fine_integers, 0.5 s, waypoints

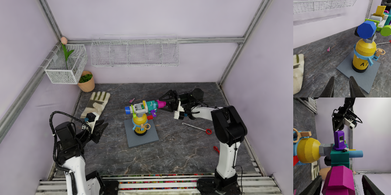R 349 -19 264, -24 97 2, 3 -1 100, 67. L 256 272 229, 76 -58 -29, -61 -79 -1, 23. Camera -110 67 878, 63 -2 -77, -2 -100 0
34920,-1926,26442,2269,-20594,-20932,6739,25571,27206,22895,21419,-7353,15892,2255

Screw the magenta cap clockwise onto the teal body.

34931,-1927,26410,2247,-20622,-20937,0,25566,27207,22893,21422,-7348,15889,2230
